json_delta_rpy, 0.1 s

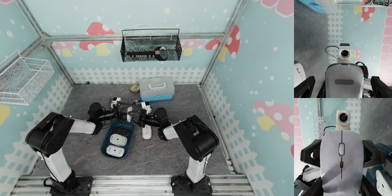R 315 13 173, 24 97 -1, -1 -1 -100, 56. L 357 25 171, 27 -96 -1, 2 -1 100, 92. Camera -53 -78 797, 63 0 -78, 0 -100 0

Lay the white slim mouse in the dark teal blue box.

{"right": {"grip": 0.16}, "left": {"grip": 0.95}}
